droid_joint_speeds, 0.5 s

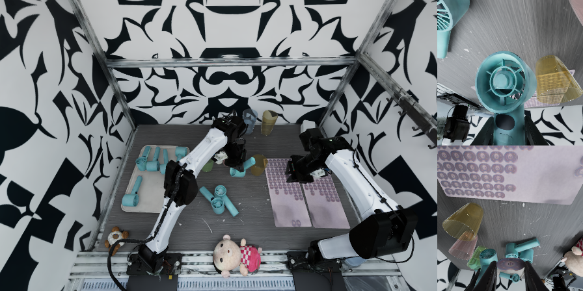R joints 10 83 79 -76 -14 97, 269 -220 194, 13 28 -95, -99 -3 -14, 27. L joints -37 135 138 -84 26 -110, 343 -43 157, -16 -43 -89, 95 -32 -2, 31. Camera -119 66 887, 62 -1 -78, -1 -100 0

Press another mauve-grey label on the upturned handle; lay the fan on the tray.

[0.00, 0.00, 0.00, 0.00, 0.00, 0.00, 0.77, 0.00, -0.01, -0.03, 0.01, 0.00, 0.00, 0.81]
